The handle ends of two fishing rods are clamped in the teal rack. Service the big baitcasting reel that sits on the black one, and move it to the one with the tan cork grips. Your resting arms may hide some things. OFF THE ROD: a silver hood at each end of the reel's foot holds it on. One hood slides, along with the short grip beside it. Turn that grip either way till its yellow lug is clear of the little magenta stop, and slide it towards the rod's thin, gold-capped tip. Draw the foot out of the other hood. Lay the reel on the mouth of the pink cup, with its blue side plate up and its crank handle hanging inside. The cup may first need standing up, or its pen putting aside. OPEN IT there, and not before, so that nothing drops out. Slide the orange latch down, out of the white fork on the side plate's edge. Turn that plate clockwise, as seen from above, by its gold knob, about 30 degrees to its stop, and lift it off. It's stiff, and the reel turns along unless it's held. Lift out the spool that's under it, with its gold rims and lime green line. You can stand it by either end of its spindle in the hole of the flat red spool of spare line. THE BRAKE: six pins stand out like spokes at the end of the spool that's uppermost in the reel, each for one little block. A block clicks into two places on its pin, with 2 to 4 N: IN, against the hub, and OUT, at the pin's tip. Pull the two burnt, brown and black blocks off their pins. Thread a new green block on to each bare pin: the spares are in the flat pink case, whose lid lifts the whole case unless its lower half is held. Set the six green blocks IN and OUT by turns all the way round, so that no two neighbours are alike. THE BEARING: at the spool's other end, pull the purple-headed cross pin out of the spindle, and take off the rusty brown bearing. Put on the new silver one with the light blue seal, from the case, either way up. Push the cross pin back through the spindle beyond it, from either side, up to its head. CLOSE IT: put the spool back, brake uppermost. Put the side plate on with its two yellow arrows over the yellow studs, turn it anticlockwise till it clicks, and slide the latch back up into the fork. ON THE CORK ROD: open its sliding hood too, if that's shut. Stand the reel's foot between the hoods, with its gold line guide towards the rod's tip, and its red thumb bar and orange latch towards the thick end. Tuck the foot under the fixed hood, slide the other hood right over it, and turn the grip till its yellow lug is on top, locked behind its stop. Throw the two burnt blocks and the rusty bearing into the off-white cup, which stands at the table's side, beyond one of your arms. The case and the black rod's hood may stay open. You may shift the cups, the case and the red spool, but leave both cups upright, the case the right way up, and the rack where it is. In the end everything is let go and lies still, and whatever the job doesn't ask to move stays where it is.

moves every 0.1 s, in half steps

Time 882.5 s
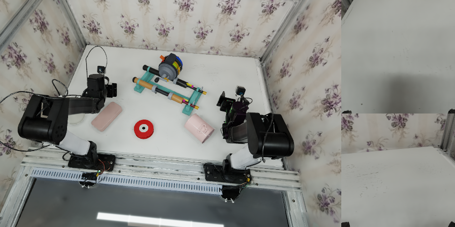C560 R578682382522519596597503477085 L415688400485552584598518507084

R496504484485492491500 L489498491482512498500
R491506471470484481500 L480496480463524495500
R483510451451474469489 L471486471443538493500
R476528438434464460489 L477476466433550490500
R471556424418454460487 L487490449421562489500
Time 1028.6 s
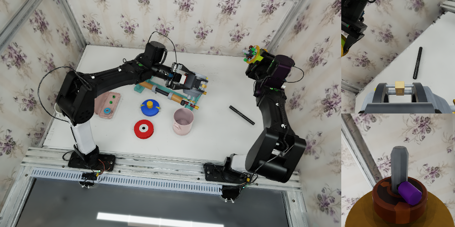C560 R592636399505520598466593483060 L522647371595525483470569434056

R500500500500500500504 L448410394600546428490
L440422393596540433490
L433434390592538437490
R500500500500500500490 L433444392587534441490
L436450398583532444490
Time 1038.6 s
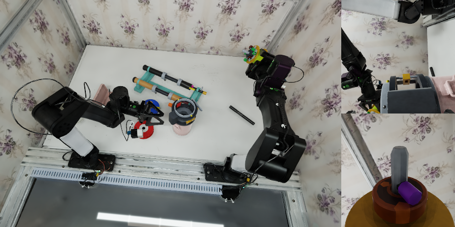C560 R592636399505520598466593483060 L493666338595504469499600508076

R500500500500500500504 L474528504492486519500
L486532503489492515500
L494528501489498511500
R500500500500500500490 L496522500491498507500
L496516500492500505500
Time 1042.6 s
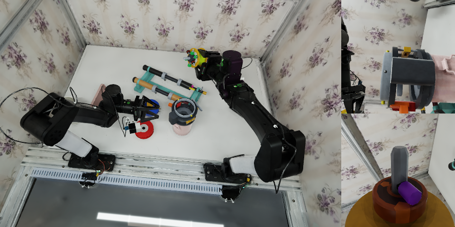C560 R526635394450523583485592465060 L488664347599504488494599485058

R388526446496468496490 L473422601426438487488
R392528442496468496490 L472420607420434486481
R394530442498468496504 L471422615416432486487
R411528448498472496500 L471434619414432486483
R426526459498478496490 L469450617414434488489
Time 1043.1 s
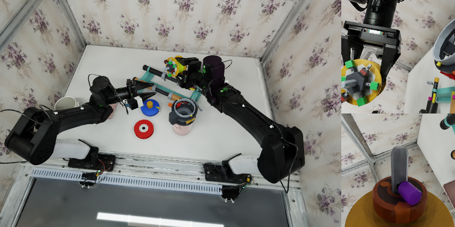C560 R505637383434525571493592461060 L484646364597497524515585449030

R458520476498488498490 L485476600427446493491
R479516486500494498504 L500494586439458496500
R493512495 L516510567458470498500
R495512494 L529518553472480499500
R495514494500498498490 L522518536484486500500
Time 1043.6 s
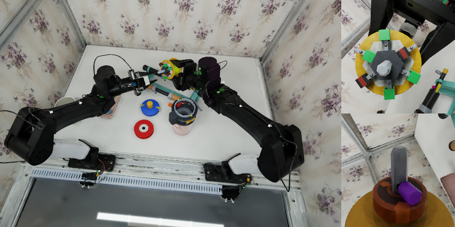C560 R502638382431525568495592461060 L486643375591504542528567432024

R495514494 L511508527492490499500
R495512494500498498504 L502496520498492498500
R498508496 L502492516500494498500
R500504498500498498490 L501494514500494498500
R500500500 L501496514500494498500
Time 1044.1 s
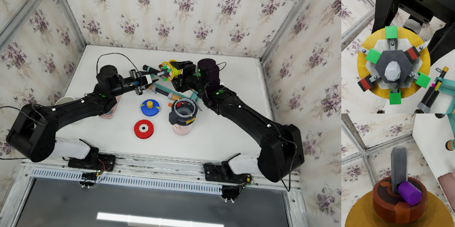C560 R501640381431526567496592461060 L486644377590505544530566431024

R500500500500500500504 L501496512
L501496508
L500494504
R500500500500500500490 L502494500
L502494500
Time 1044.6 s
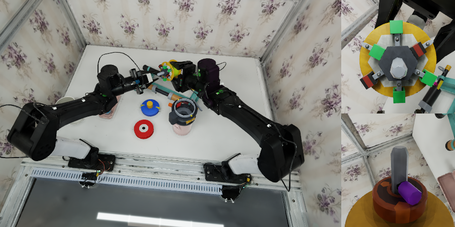C560 R501640381431526567496592461060 L486644378589506546531565431024

R500500500500500500504 L502494498
L500496500
hold
R500500500500500500490
hold
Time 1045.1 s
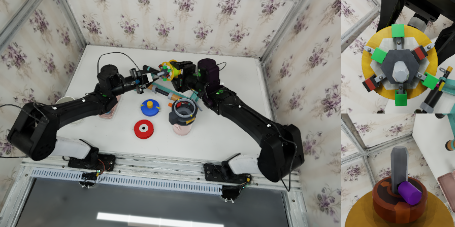C560 R501640381431526567496592461060 L486644378589504546532566431024

R500500500500500500504
hold
R500500500500500500490 L506500499498500500500
L512498503496498498500
R500500500500500500504 L518498504494498499500
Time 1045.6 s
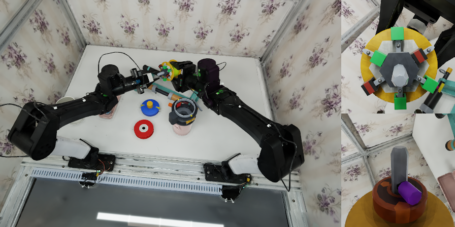C560 R501640381431526567496592461060 L488643378589504545532565431024

L521498506494496499500
L513500505496496498500
R500500500500500500490 L504502504
L498502504
R500500500500500500504 L498502504
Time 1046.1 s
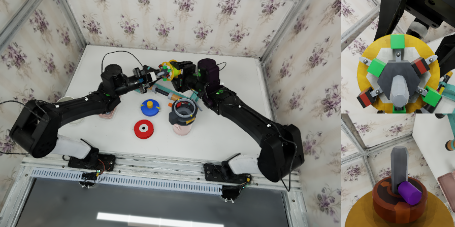C560 R501640381431526567496592461060 L490643379589504546533564430024

hold
R500500500500500500490
hold
R500500500500500500504
L500500500498500500483
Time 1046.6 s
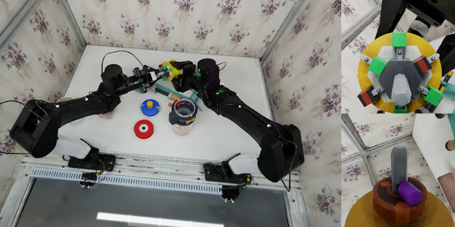C560 R501640381431526567496592461060 L490643379588505547534563430019

L500500498498500500483
R500500500500500500490 L500500500500500500492
hold
R500500500500500500504
hold
